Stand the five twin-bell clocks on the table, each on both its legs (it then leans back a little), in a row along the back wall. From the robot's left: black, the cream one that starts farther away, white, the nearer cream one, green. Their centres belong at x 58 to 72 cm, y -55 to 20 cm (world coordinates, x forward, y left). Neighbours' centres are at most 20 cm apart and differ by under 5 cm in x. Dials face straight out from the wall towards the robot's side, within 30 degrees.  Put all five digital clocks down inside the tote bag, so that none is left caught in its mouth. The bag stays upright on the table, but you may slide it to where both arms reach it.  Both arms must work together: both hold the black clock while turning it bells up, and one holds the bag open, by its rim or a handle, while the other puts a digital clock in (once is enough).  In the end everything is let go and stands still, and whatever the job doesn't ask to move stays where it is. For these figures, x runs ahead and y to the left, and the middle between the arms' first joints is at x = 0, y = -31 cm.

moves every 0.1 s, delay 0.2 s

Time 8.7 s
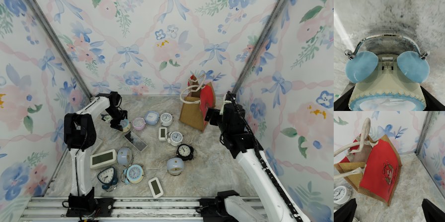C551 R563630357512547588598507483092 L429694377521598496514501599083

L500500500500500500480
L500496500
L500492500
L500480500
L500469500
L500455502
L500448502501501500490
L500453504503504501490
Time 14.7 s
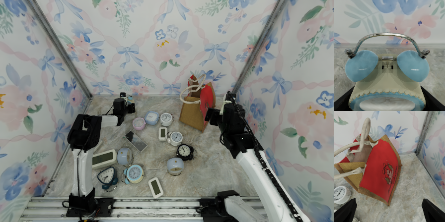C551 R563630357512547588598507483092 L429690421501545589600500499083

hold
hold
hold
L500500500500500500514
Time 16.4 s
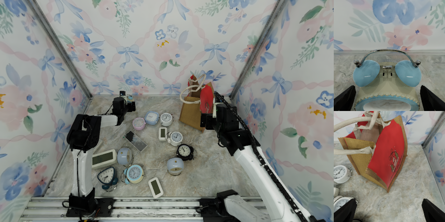C551 R556636353507561579600492497092 L429683422501540592600500499091

R489515489486489488500 L500440496511500498500
R490512492489490490500 L500447496509500498500
R489514494488489489500 L498443488509500499500
R488515495487488488500 L495442481508500499500
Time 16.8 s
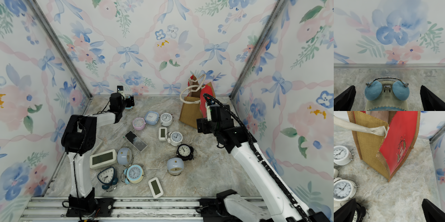C551 R552641350505570571598483510092 L429670423501532595600499499091

R489511497489490490500 L495454481506500499500
R489512497489489490500 L487459477503500501500
R489513496488489490500 L479468473499500502500
R489511497489489491500 L477477473497501503500
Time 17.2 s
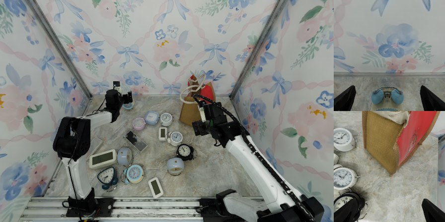C551 R548646349505578563594476523092 L429657420502525597600498499091

R489512497489489491500 L468478473495501504500
R490512495489489491500 L465480473494501505500
R488512496488488491500 L464485470492502506500
R487513495488487491500 L464488468491503506500
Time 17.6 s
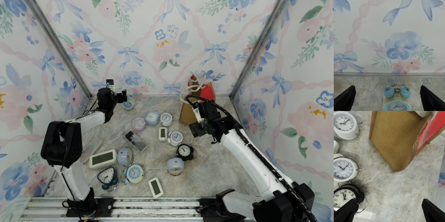C551 R545649350505583555589471535092 L421650414499526597600500501091

R488514494487487491500 L466489466490504505500
R488514493487487491500 L467492464490504505500
R491510493490490494500 L480495471492504503500
R491510493490490494500 L482496468492504503500
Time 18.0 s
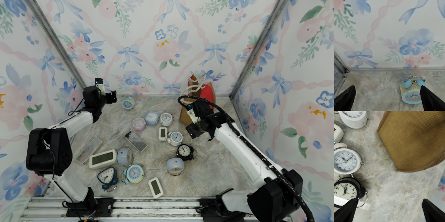C551 R541653350507588547582468548092 L407646407496532595600506502091

R491511491489490493500 L482497465491505502500
R488513492488488492500 L476496458490504502500
R491511492490490494500 L480493466493503502500
R492511492489490494500 L485493464493504502500
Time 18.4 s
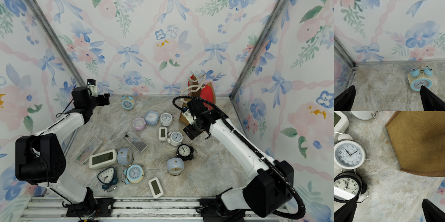C551 R538656349508591541576468557092 L399645400496539592600509500091

R492510492489490493500 L488497461492505501500
R488512493487488492500 L484499454490505501500
R491511492489490494500 L486497461493504500500
R492511492489490494500 L490497460493504500500
